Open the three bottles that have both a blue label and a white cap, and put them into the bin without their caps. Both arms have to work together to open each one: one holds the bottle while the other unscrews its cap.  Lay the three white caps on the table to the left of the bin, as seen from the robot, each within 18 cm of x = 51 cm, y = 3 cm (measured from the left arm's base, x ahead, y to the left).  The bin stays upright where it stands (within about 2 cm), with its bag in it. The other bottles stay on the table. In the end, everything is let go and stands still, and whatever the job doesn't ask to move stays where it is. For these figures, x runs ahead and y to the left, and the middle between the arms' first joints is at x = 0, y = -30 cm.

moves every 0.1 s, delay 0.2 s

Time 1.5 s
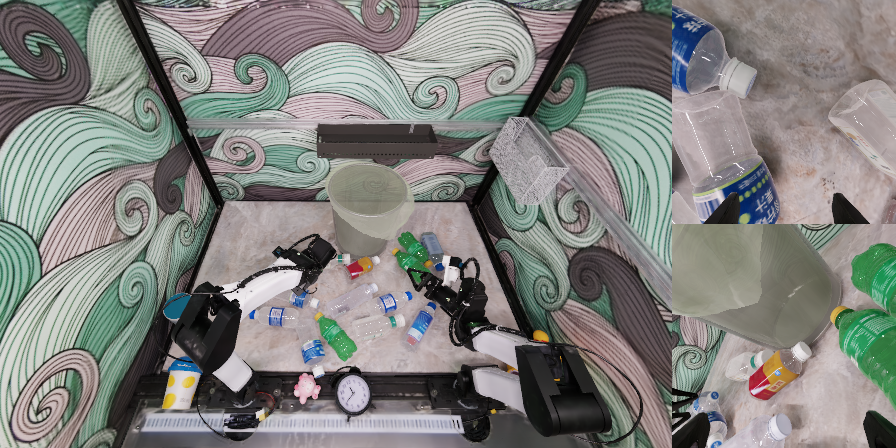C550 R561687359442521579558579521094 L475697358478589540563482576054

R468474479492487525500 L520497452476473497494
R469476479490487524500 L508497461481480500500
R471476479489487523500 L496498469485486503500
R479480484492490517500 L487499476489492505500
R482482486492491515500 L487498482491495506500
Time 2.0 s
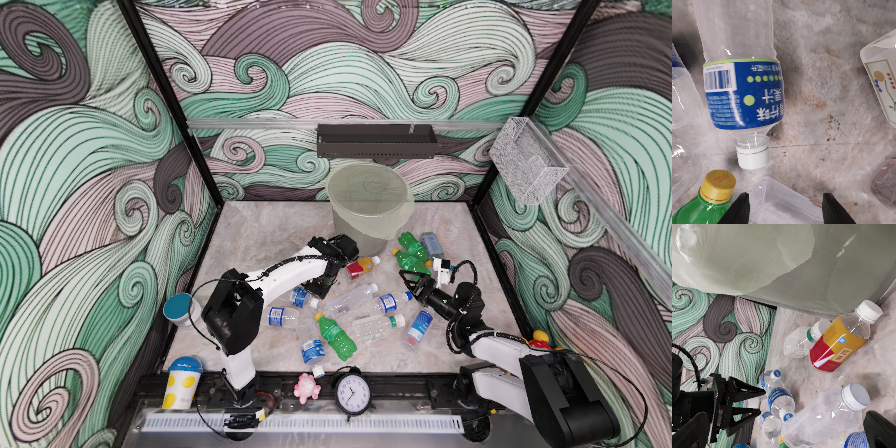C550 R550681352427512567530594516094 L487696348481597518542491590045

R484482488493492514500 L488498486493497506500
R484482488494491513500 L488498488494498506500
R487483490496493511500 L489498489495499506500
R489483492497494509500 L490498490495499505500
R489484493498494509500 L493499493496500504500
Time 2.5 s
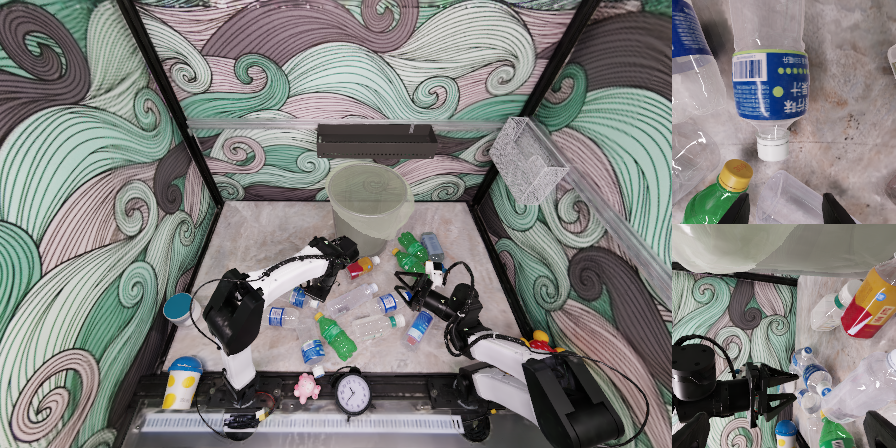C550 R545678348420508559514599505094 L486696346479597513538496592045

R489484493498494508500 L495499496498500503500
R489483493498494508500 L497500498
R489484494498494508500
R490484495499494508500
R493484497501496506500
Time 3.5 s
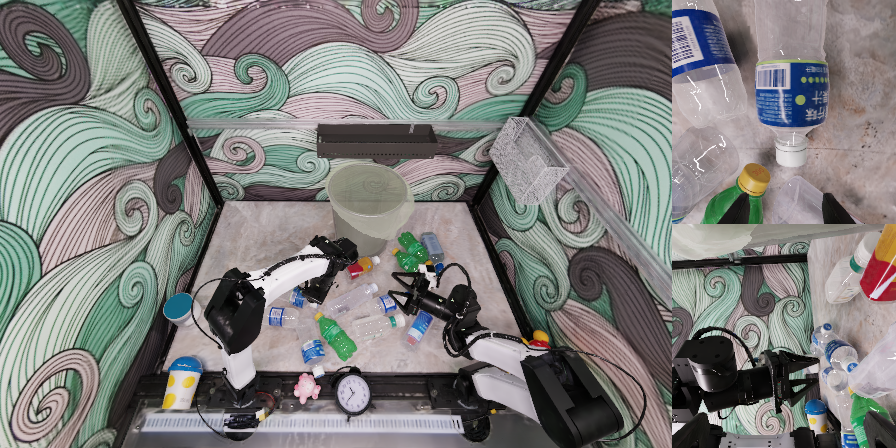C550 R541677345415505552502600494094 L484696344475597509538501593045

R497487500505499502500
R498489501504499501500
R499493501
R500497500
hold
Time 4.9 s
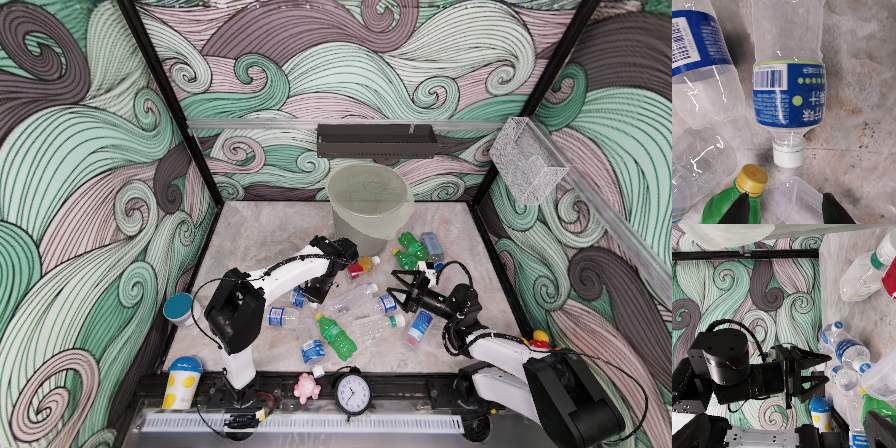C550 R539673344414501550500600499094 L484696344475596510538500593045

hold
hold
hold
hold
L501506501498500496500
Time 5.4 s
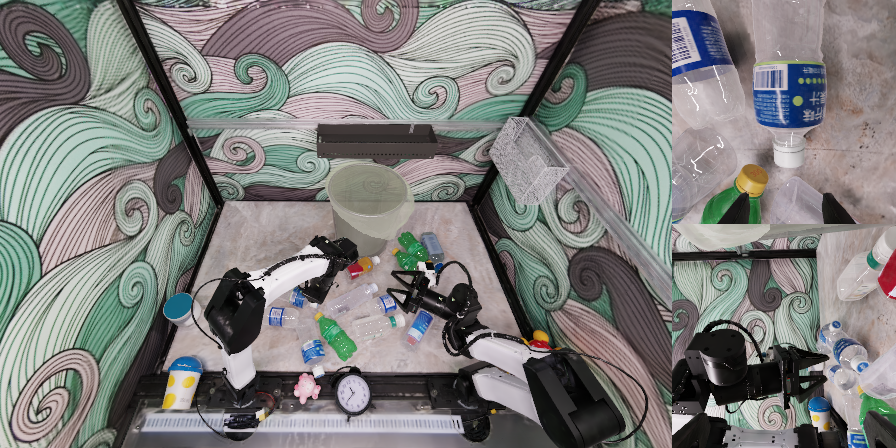C550 R539673344414501550501600498094 L484696344475596510538500593045

L501512503497499492500
L502520503496499489500
L505523504496499487500
L509529504498501489500
L511533504499502491500
L511535504500502493500
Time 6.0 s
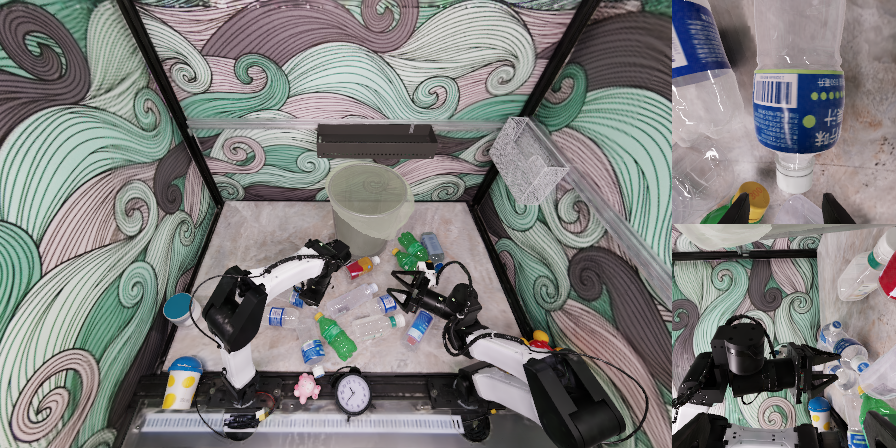C550 R539673344414501550501600498094 L482704344481598505535503594045

L510535504500501494500
L509529505500500495500
L508521505500500496500
L508512505500500496500
L506507503499500497500
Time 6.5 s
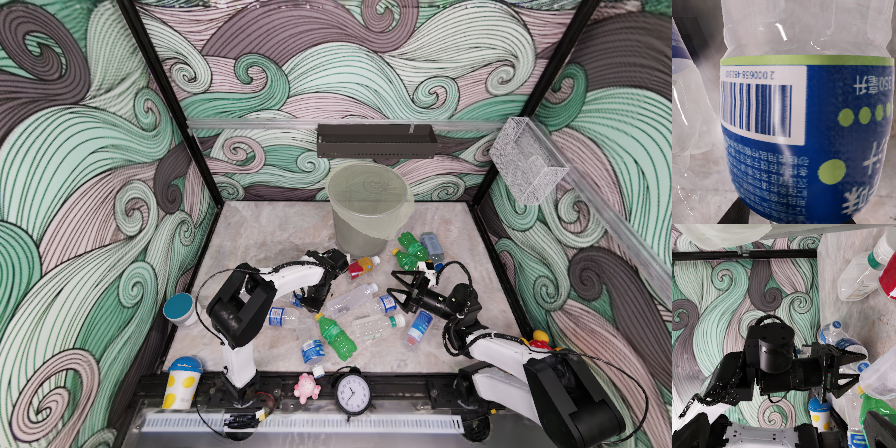C550 R539673344414501550501600498094 L483715344484599505536501593045

L504505501499500497460
L503505499498500498460
L502505499498500498472
L502505499498500498472
L502505499498500498472
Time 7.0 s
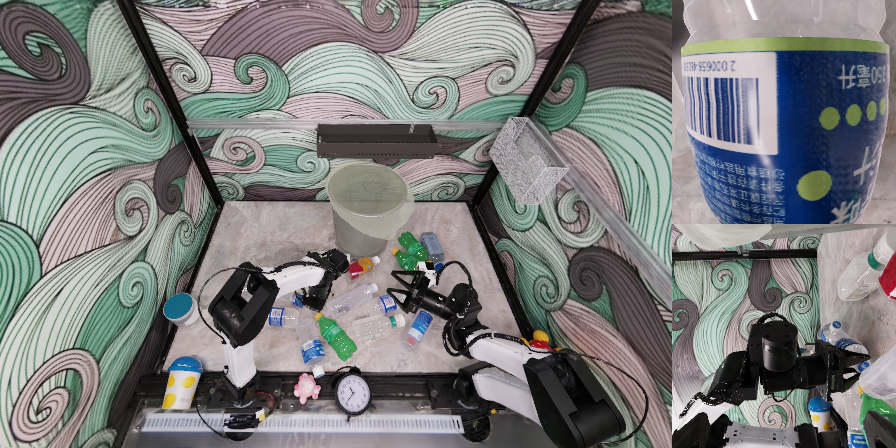C550 R539673344414501550501600498094 L484716346485599507537499593029

L502497499
L501489499
L501473499
L501459499
L501444499
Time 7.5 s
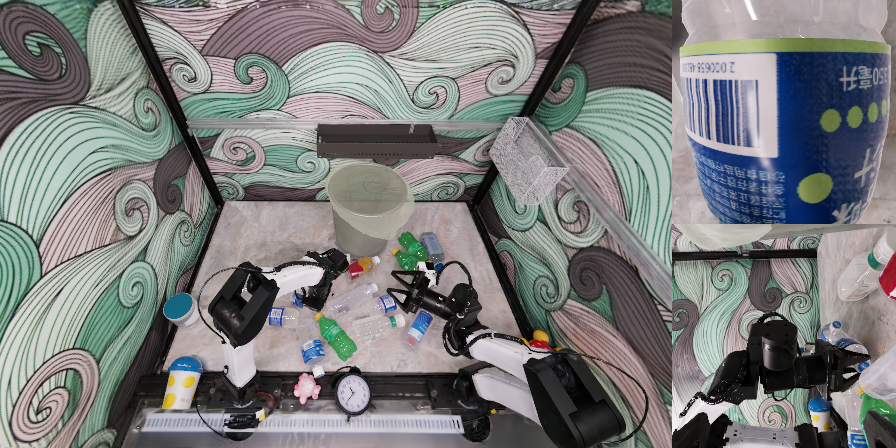C550 R539673344414501550501600498094 L484715345486599505536500593029

L499434499
L497440497501507500490
L495451496501514500490
L495466494500521500490
L497474496500525500490
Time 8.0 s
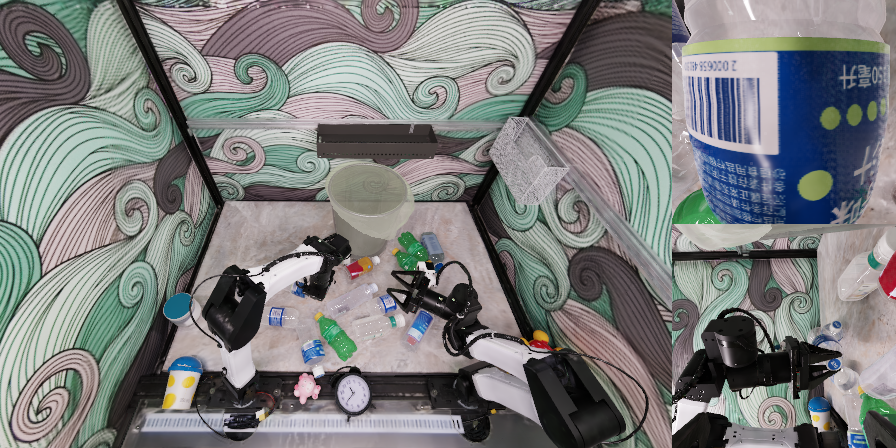C550 R539673344414501550501600498094 L487699347489599507540498591029

L502477499501528500490
L504478501502529500490
L506479501502530500490
L506479500502530500490
L506479500502531500490
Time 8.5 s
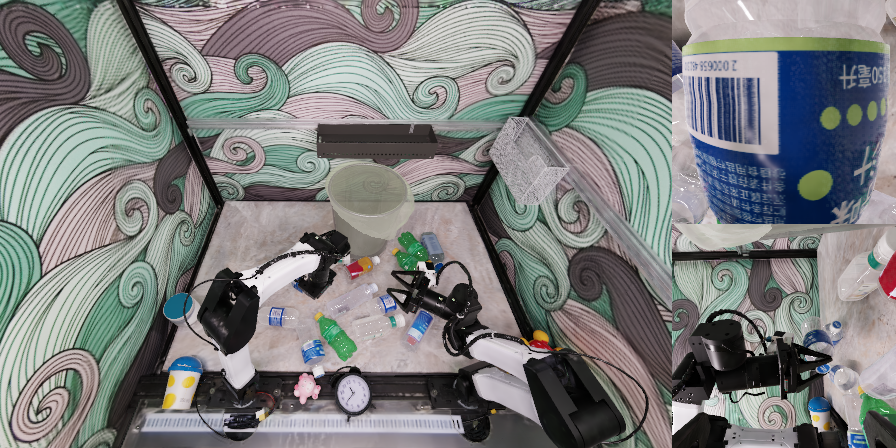C550 R539673344414501550501600498094 L486696346490599507566502575029

L507479499502531500490
L507479498502531499490
L507478498503531499490
L507477498503531499490
L508476498503531499490
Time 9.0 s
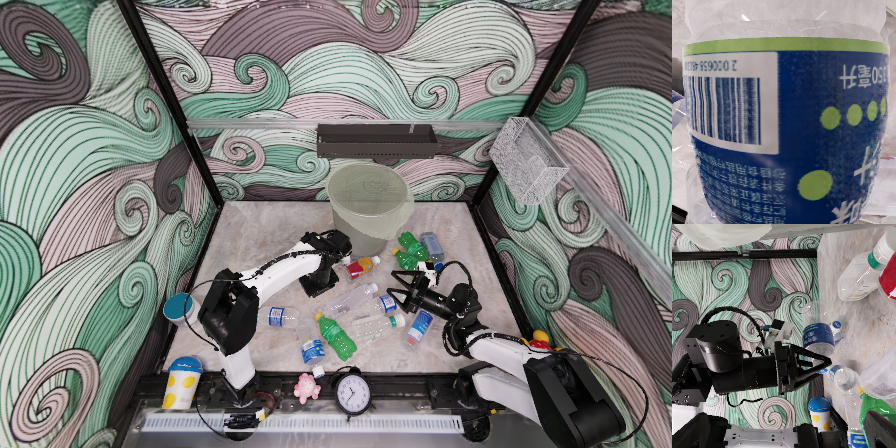C550 R539673344414501550501600498094 L488695346492599507588504548029

L508476498503531499490
L508476499504531499490
L507476499504531499490
L507475499504531498490
L507474499504530498490
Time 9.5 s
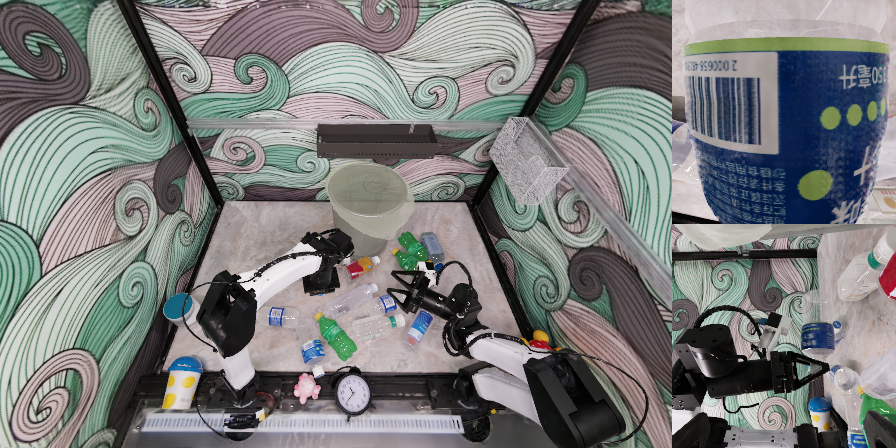C550 R539673344414501550501600498094 L489693344493599508599506513029

L507473498505530498490
L508473498505530498490
L508473498505531498490
L508474499506530498490
L508474500506530498490
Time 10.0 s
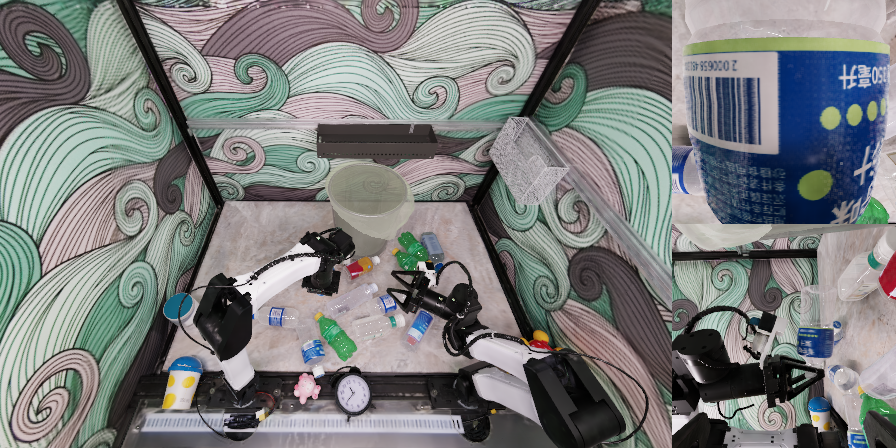C550 R539673344414501550501600498094 L491690343496599509598506479029

L509473500506530498490
L509473501506530498490
L510473502507530498490
L510473501507530498490
L510473501508530497490
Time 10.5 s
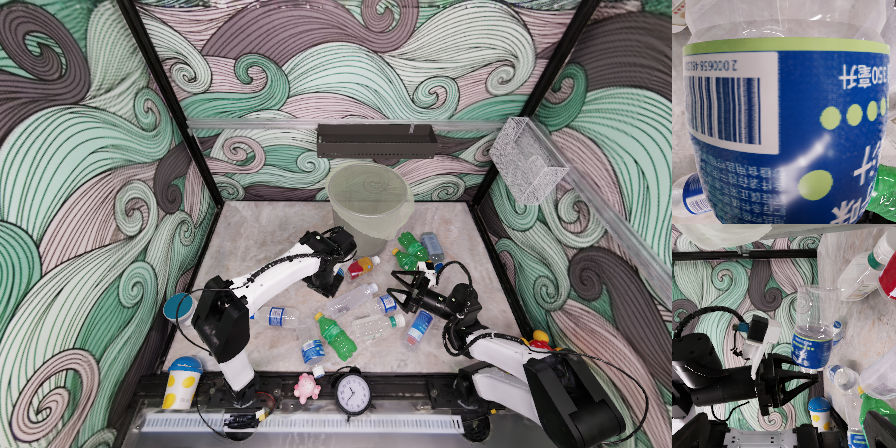C550 R539673344414501550501600498094 L492688343498599511584507447029

L510472502508531497490
L510472501508531497490
L511472502508531497490
L510472501509531498490
L510472500509531498490
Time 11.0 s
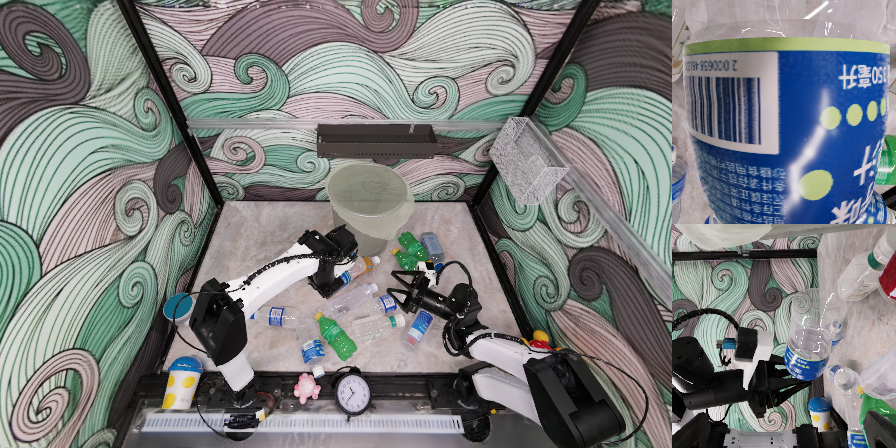C550 R539673344414501550501600498094 L494685343501599513561510421029

L509471500509530498490
L509471501509529498490
L508474501507521497490
L506477501506513496490
L506479501506507496490
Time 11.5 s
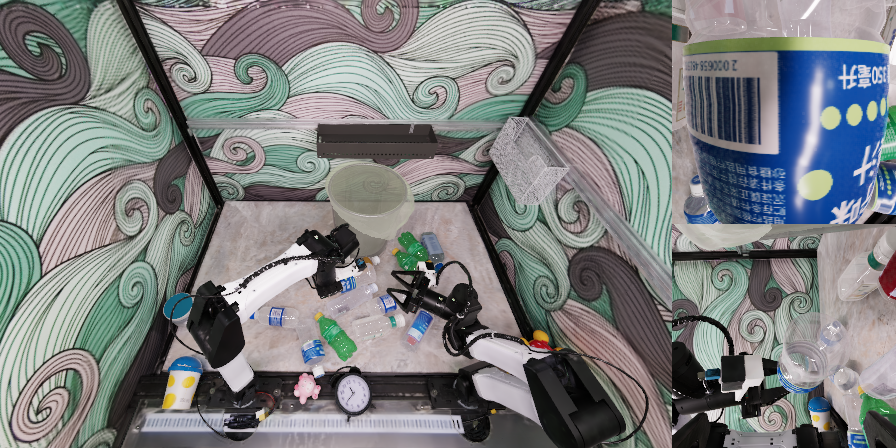C550 R539673344414501550501600498094 L495682342504599516531514406029

L506480500505504495490
L505479501505502495490
L506480501505502495490
L505482500505501495490
L504489500503501497490
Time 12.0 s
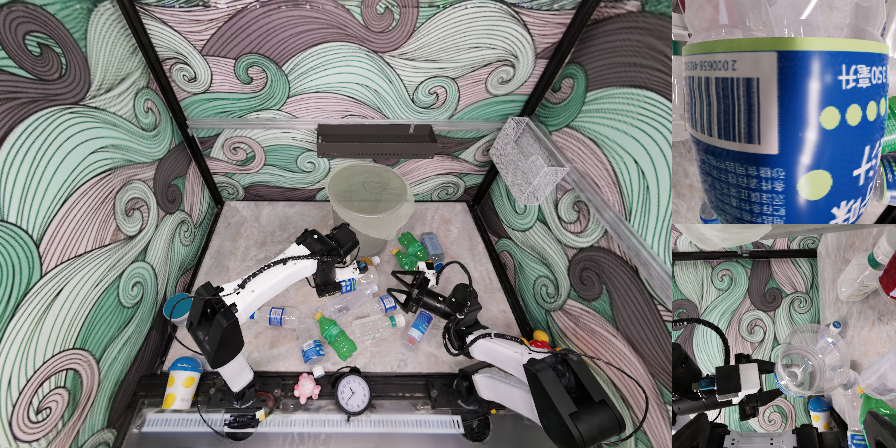C550 R539673344414501550501600498094 L496680343506598517526515405029

L502496500
hold
L500503501
L500503501
L500503501
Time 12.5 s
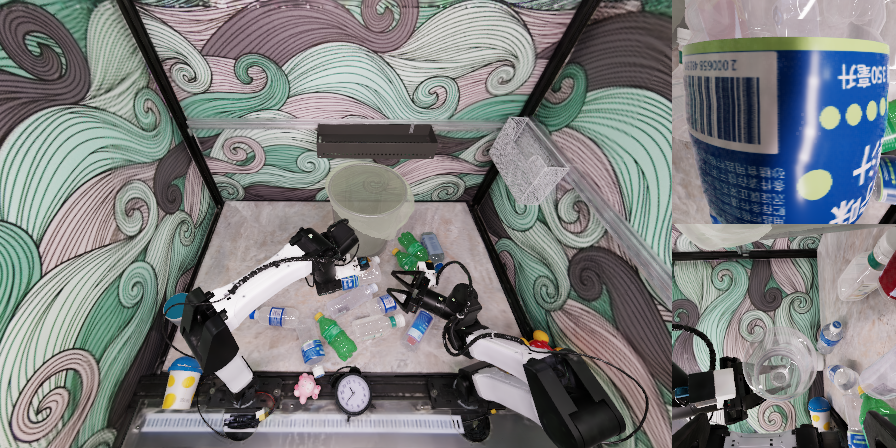C550 R539673344414501550501600498094 L496676342509597521526518405029

L500503501
L500503501
L500503500
L500503500
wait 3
R488500508
R475500516
R476499517
R474492523503503501500
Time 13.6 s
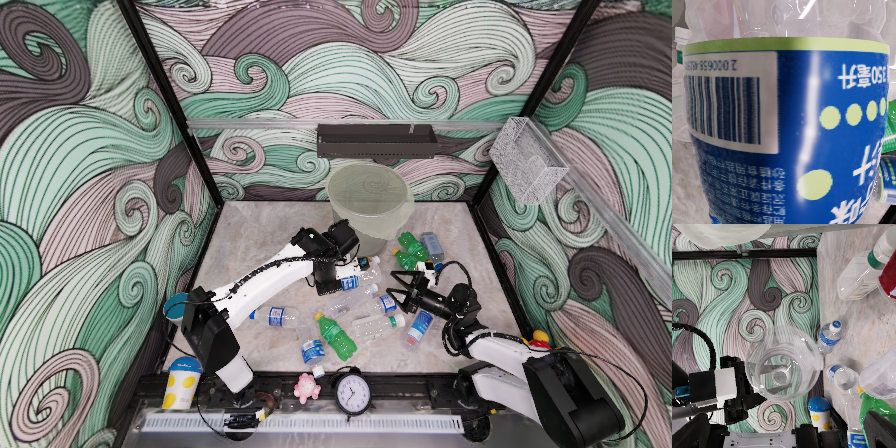C550 R536675345413503549502600496094 L497676343509598520526517405029

R473488526505504502500
R477490522504503502500
R483492518503504502500
R489492515502504502500
R491494511502503502500
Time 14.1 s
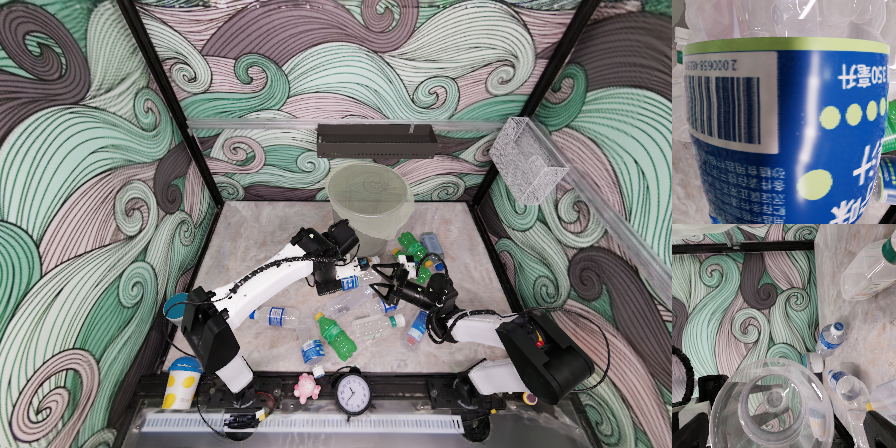C550 R527675351413503548502600497094 L497676343509598520526517405029

R495495509
R498497506501502501460
R498497505500501501460
R498497505500501501460
R498498504500501501460
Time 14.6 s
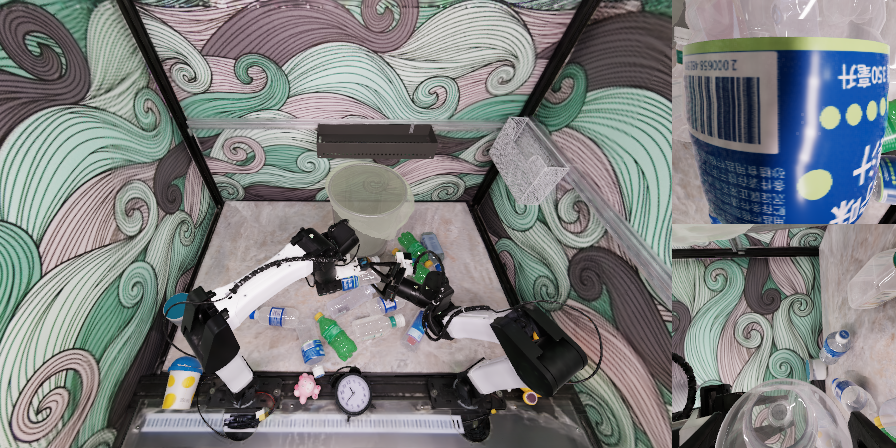C550 R525674353413502550501600499060 L496677342509598520526517405029

R498498504500501501460
R499497504500501501460
R499497503500501501460
R500497503 L501499499500500499518
R500497502 L502499499500500499518
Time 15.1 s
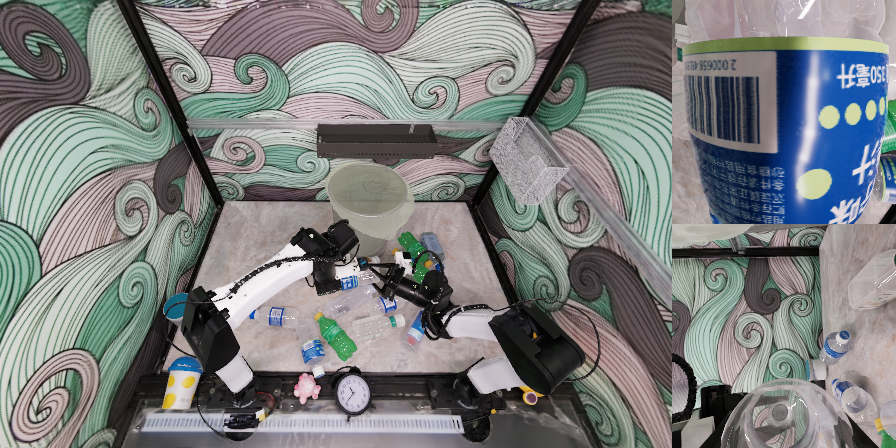C550 R524674353413502549501600499059 L496677343508598520526518405029

R500498502 L502499499499500499517
hold
R500502498
R500502498
R500502498 L499495503503501492507
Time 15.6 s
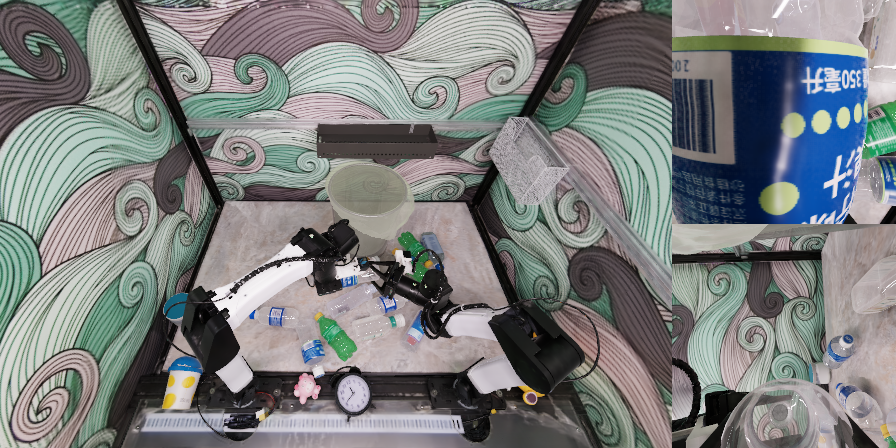C550 R524673355414501551500600498059 L496677343509598520526517405046

R500502498 L499491506506503484507
R500502498 L497487505509504478511
R500502498 L497480507513505474508
R500502498 L500479506515506472500
R500503498 L503482505515507471500
R500503498 L504487505516508471500
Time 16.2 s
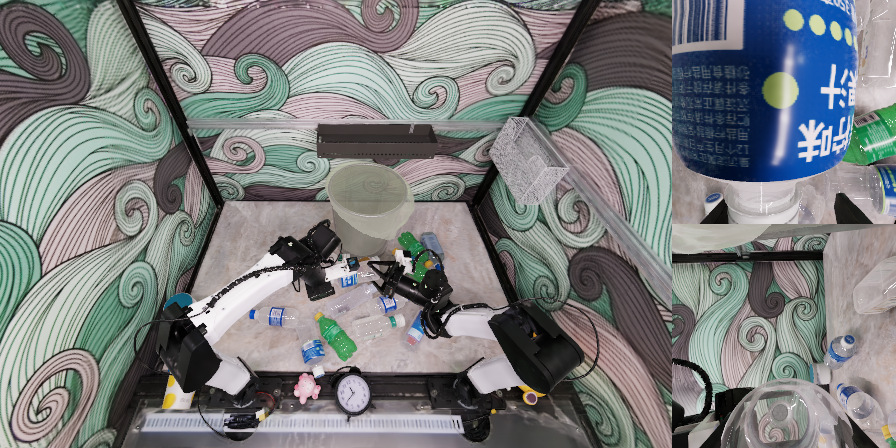C550 R524672355414500551500600499059 L493676341530592525528517405060

R500503498 L504489505516508471500
R501503498 L505491506517509471500
R501503498 L506490507519509470500
R501502499 L509493508520510470500
L511494508521510470500
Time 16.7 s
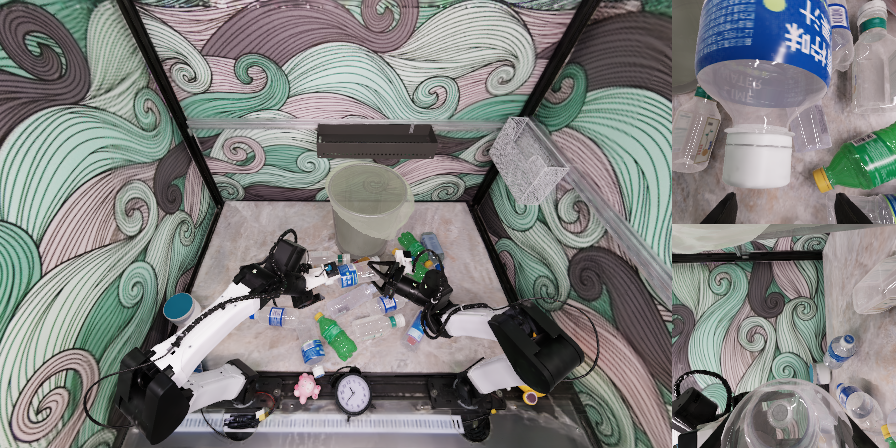C550 R524673354414501551500600499058 L490679340558575532529518406060

L512493509522511470500
L511490509523511470500
L510483509525512471500
L509477509526512471500
L508468510527513471500
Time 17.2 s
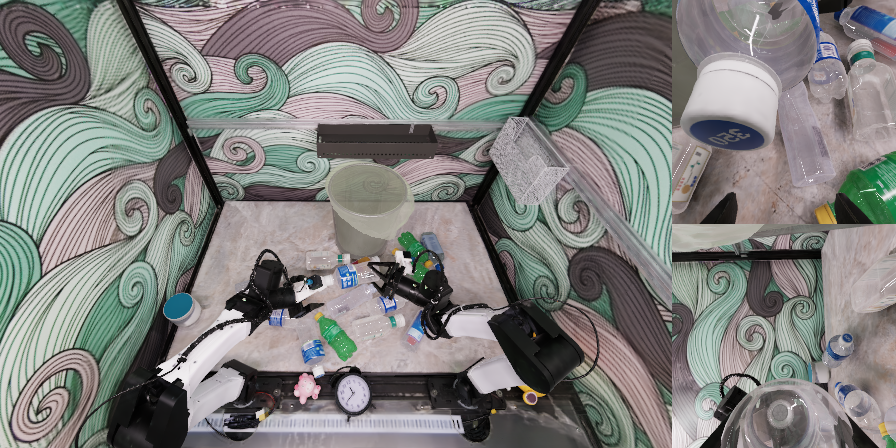C550 R524673354414501550500600499058 L490687340580549535528521406060

L505463510526513472500
L504457508525511477500
L503455505523510482500
L502459501520508487500
L500468500515506490500
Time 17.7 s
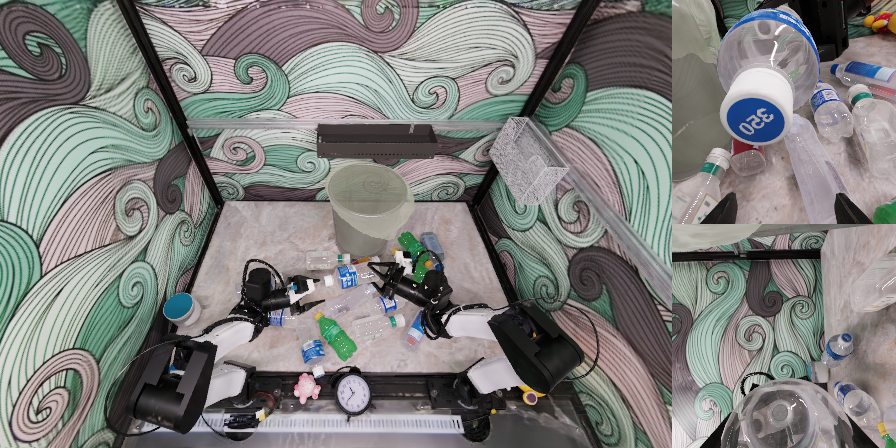C550 R524673354414501550500600498058 L492683343594517531525531408060

L499475501511504492500
L498479501509503492500
L497481502508502493500
L497485501507501495500
L497488500506500497500
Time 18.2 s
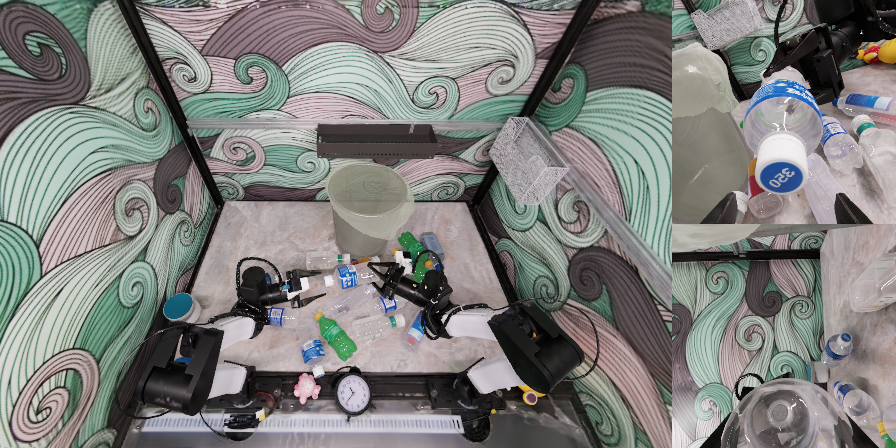C550 R524673354414501550501600498058 L492675343597504525522538410060

L497491500505499498500
L497494501503499498500
L497495502503498499500
L497497502
L497498502
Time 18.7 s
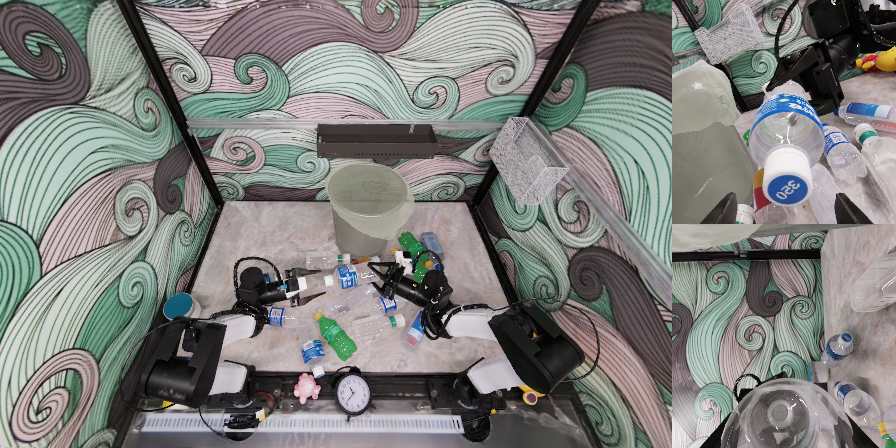C550 R524673354414501550500600499058 L492673343597501524521542412060

L498498502
L499497502
L500498501
hold
hold
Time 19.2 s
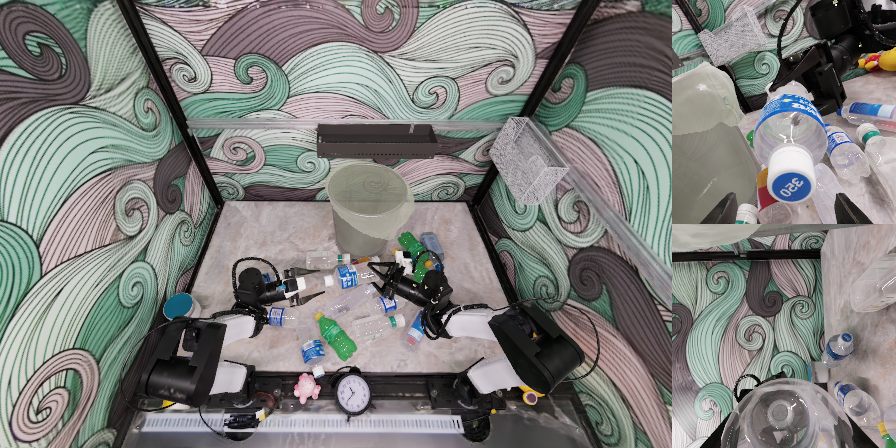C550 R524673354414501550500600499058 L492673343597500525522543412060

hold
hold
hold
L504500499498499503500
L509500497498497506500
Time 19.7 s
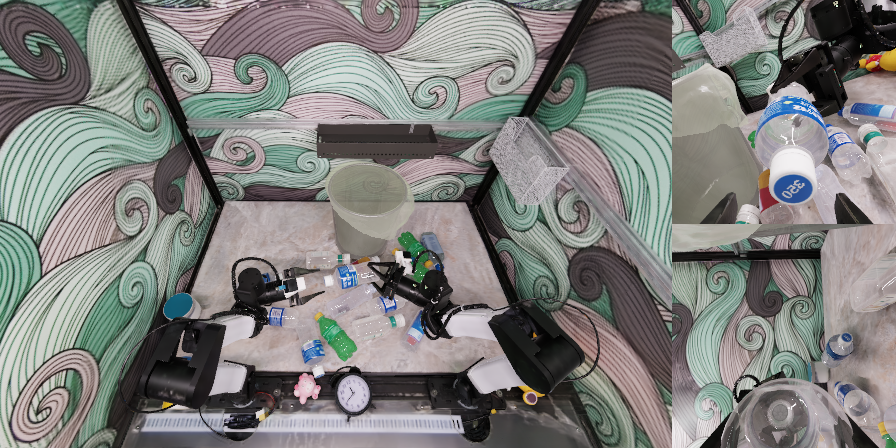C550 R524673354414501550500600499058 L492672343597500525523543413060

L514500500498497505492
L517503505499498504492
L512506511498498503489
L508504511499498502494
L504499508501499501493
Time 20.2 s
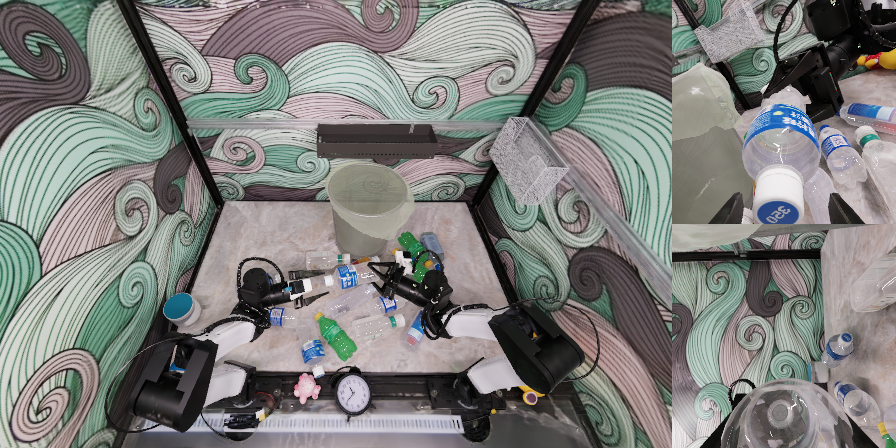C550 R524673354414501550500600499058 L496673342596505527523541412050

L503497506502500501495
L503496505
L503496505
L503496504
L502498503
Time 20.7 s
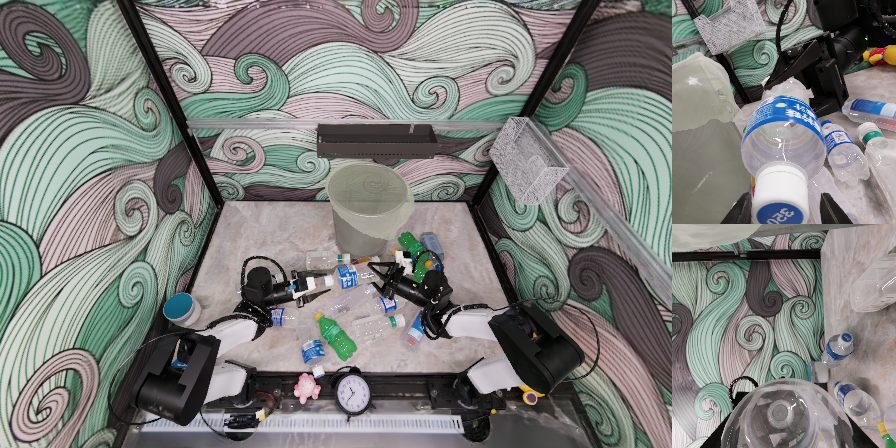C550 R524673354414501550500600499058 L496673343596506528524541412043

L501500501501500500460
L501500500500500500460
L500499500500500500472
L500499500501500500472
L500499500500500500472
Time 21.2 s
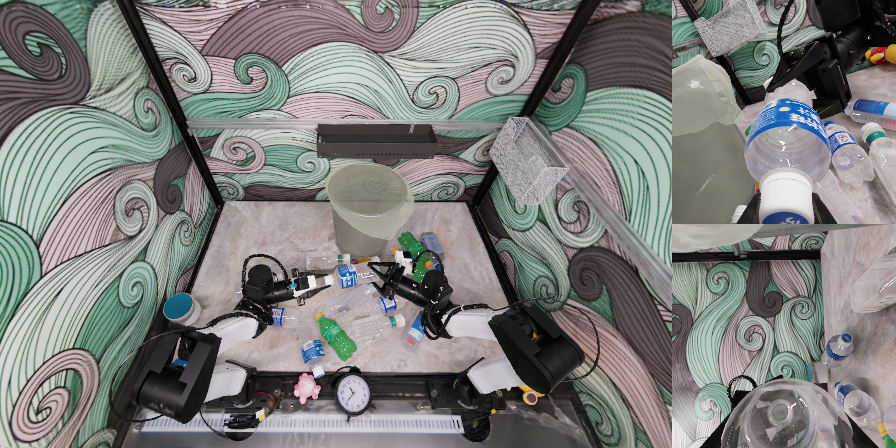C550 R524673354414501551500600499058 L497673344596506528523542412029

L500499500478499493490
L500499500456498487490
L500499500436496481490
L500499500425496478490
L500499500420495476490
L500499500418495476490
L500499500417495475490
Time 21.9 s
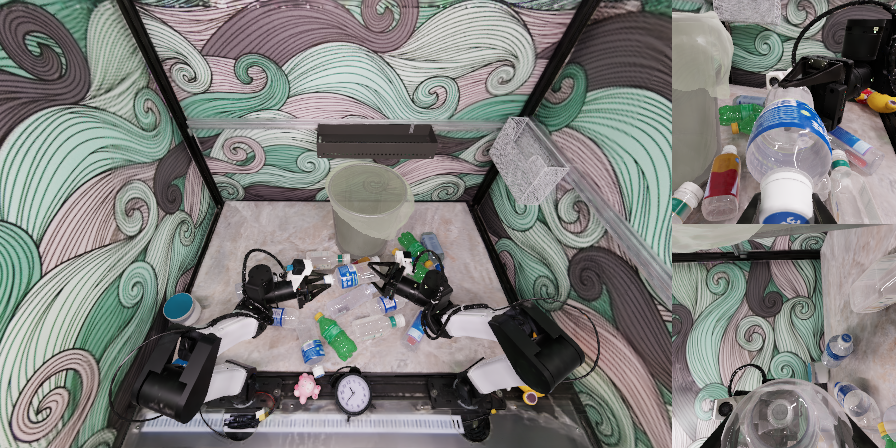C550 R525673354414501551500600499058 L497672344596506528529477407029

R501500500 L500499500417495475490
R502500500 L500499500417495475490
R501499500 L500499500417495475490
R500499498 L500499499417496474490
R500499497 L500499498417496474490
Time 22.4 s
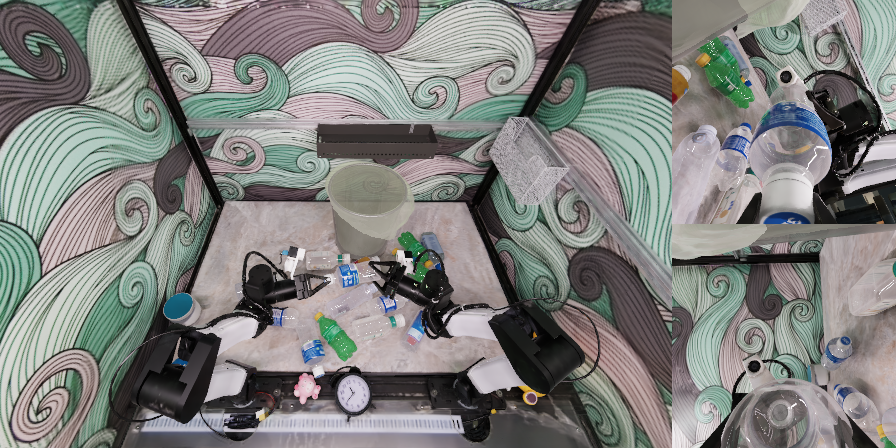C550 R526673355415501552501600498058 L497672345595506530515405472029

R499499496 L496498496439498481490
R499499496 L491498495462499488490
R498499496 L487498493480501493490
R499499497 L486498492489501496490
R499500497 L486500492494501498490
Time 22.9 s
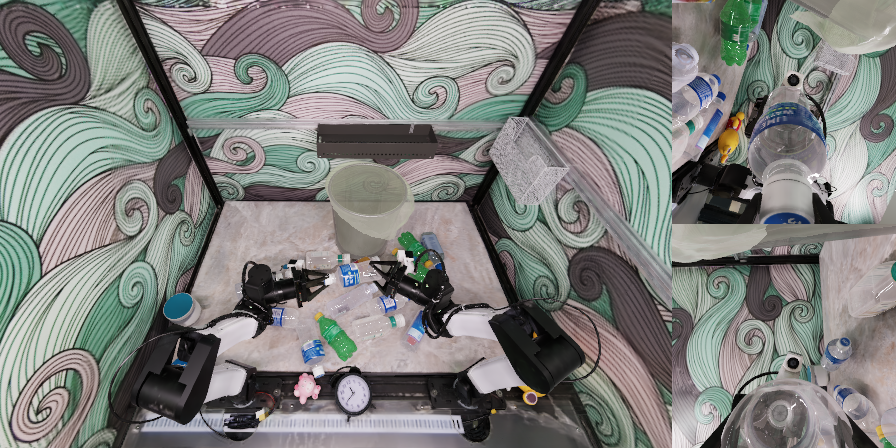C550 R526673355415501552500600499058 L496671345595507530495408538029

R499502497 L488501491496501499490
R499502497 L489503492497501499490
R499502498 L490504491497501499490
L490506490497502499490
L491505490497502499490
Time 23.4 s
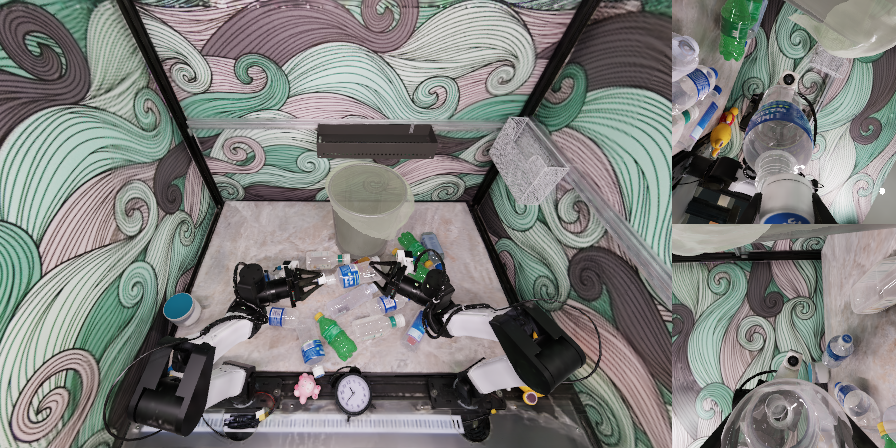C550 R525673354413501550500600499058 L491670344595506531493409540029

R501501502 L494504490497502499490
L497504491497502500490
L498504491497502500490
L498505492497502500490
L498504493
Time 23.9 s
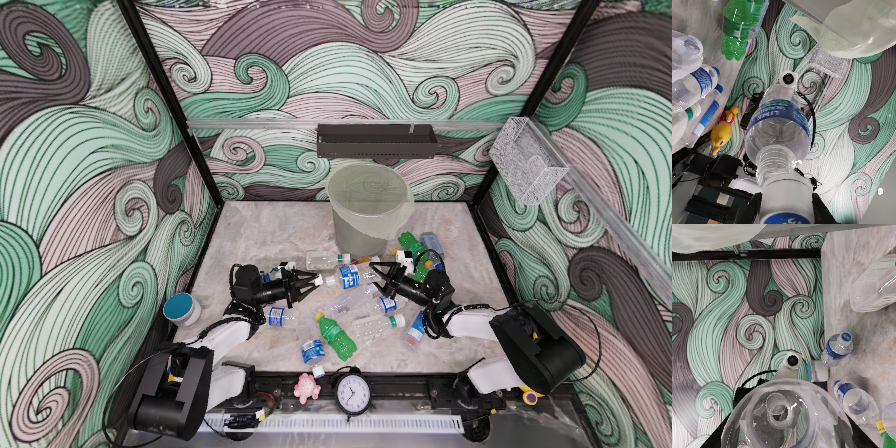C550 R525673354413501550500600499058 L490670343595506530493409541029

L498504495
L499502496
L500501498
hold
hold
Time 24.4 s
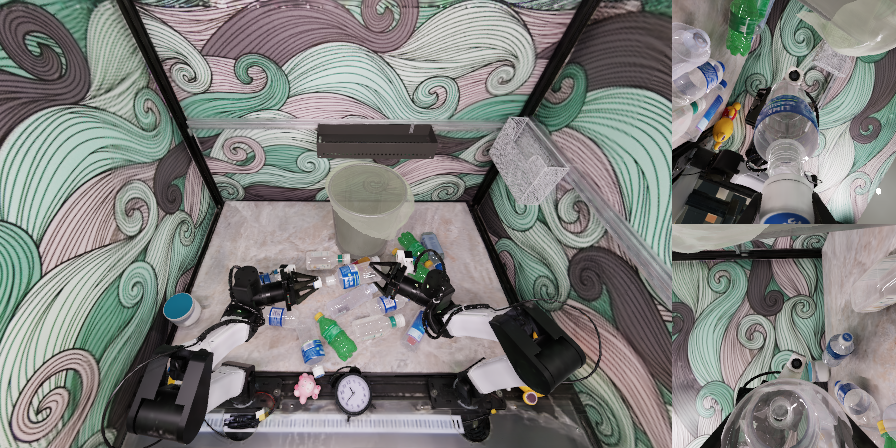C550 R525673354413501550500600499058 L489671342596507529493410543029

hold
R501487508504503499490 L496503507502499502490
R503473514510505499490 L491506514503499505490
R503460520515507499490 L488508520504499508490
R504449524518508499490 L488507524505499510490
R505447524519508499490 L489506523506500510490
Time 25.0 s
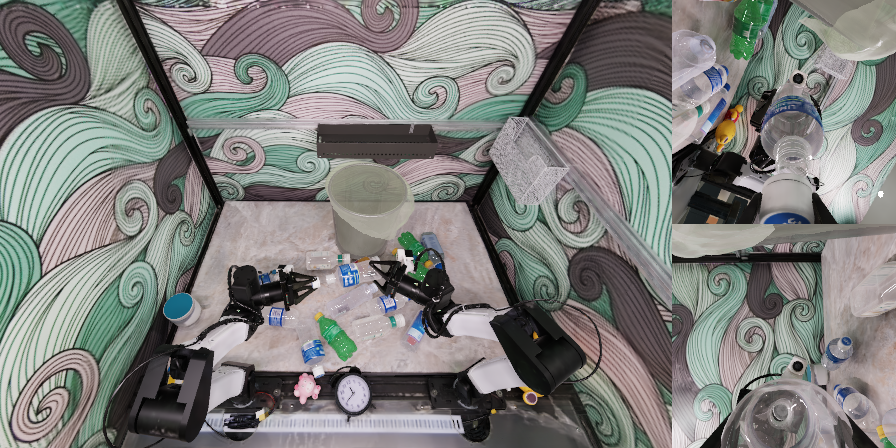C550 R525669356415499552501600504058 L487673345595510531495410543029

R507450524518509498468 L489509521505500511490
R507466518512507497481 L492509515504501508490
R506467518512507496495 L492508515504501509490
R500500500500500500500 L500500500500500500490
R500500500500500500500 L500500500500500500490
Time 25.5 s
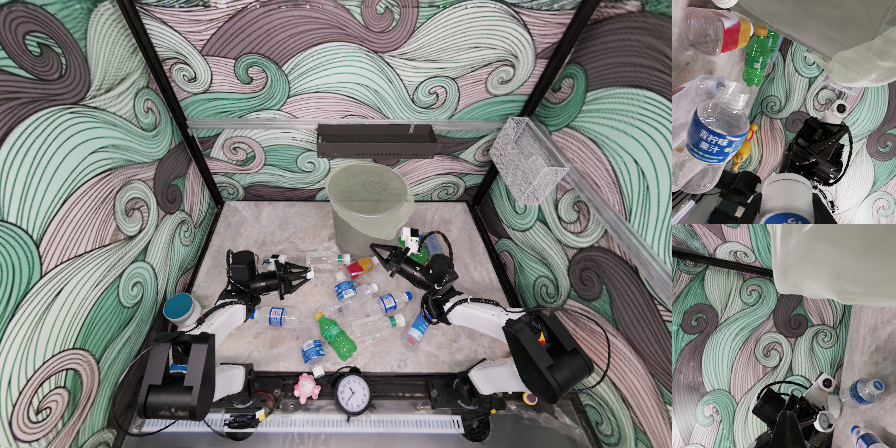C550 R526654364419488557503597524000 L482676352593518533505408538029

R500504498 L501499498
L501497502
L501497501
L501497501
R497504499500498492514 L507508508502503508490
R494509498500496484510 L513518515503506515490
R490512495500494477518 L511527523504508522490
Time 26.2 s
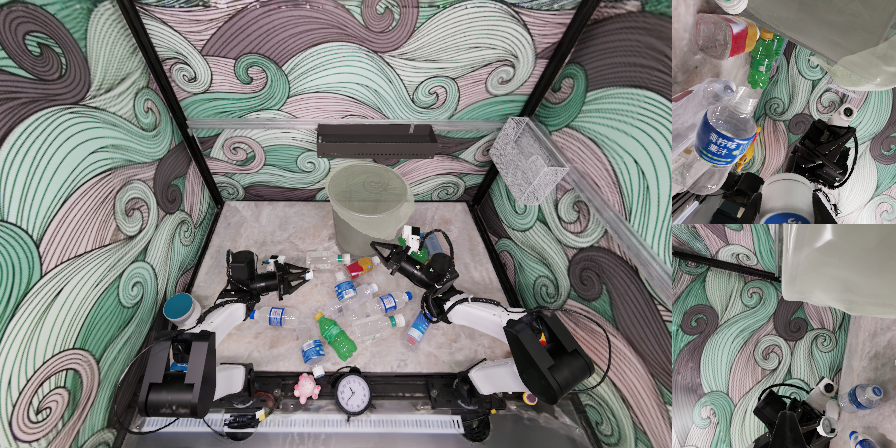C550 R526654364419489558504597524002 L482677352592519533505408539029

R489510492501492474509 L506533525505510526490
R489514490501491471517 L494536524504510528490
R488521488499491470511 L487537521503511529490
R487525486497490469516 L478534519502513529490
R488525485496491469511 L472532516501514529490
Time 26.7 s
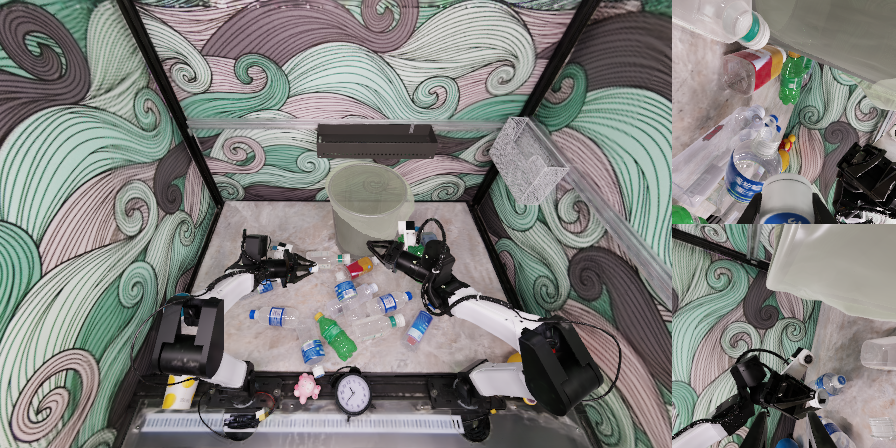C550 R523657364416511553529592526030 L485685363588542524534411531029

R490524485496491469517 L464528516500515529490
R492525486495492468511 L460525513499515529490
R494530487494493467516 L459522510498516529490
R495532487493494467511 L458519508497516530490
R497532486492494467517 L459518505496516530490
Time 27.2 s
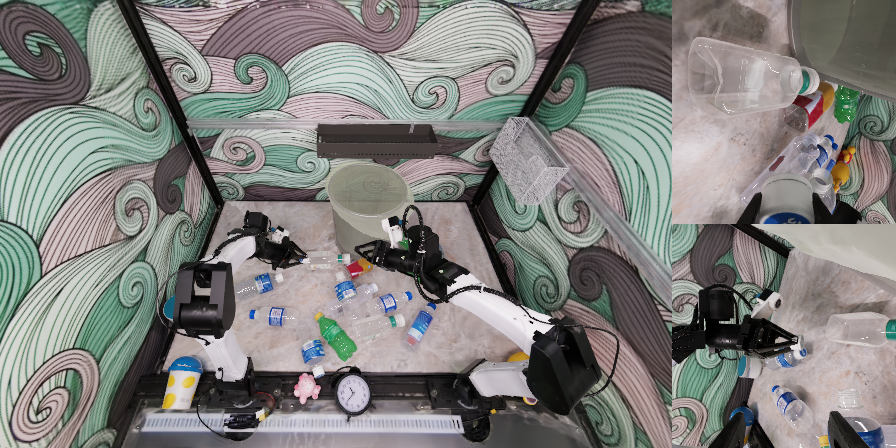C550 R517661361420540544555579528056 L473691376573567517564426519029

R499529485492495467511 L459517505496516530490
R500527486493495467516 L459516503495516529490
R501526485493495468511 L459515503495515529490
R503525485493495468506 L460514502495515529490
R504524485492496468500 L461514501495514530490
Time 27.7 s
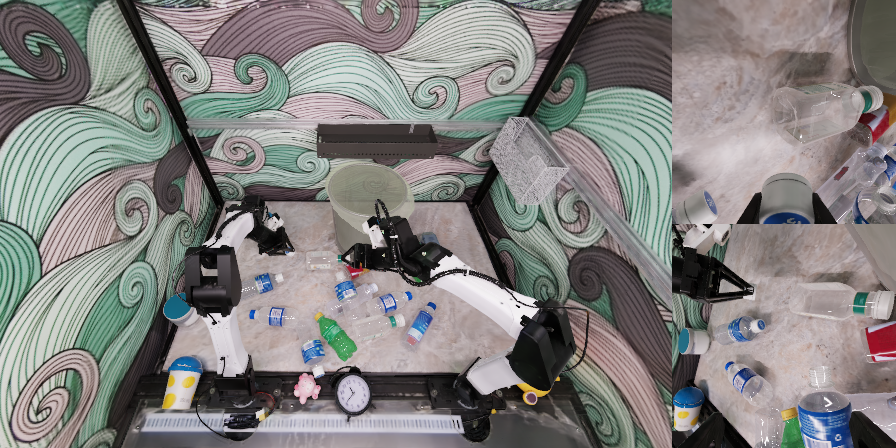C550 R511668358436568535577557529083 L460694384549587509587451505029

R505523485492496469500 L464516501494514530490
R506521484493496470500 L467517501494514530490
R508521484493497470500 L471521501494514530490
R508519484493497471500 L475525500495515530490
R508517485493497472500 L482534497495511522490
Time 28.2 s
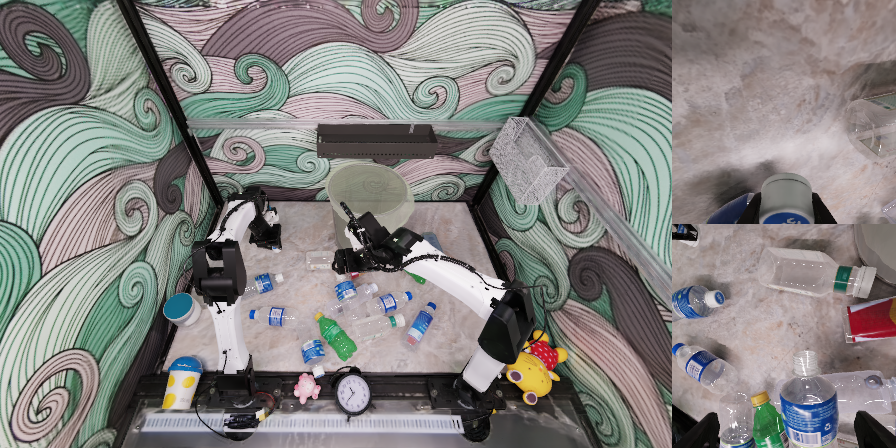C550 R507675356459587528590532531083 L448698389519598505598481492029

R510517485493497473500 L487541497496507515490
R512516484493498474500 L490545496496504509490
R512514484493498475500 L493547497496502506490
R514510486495499481500 L494539500497502505490
R516506488496499486500 L496532500498502504490
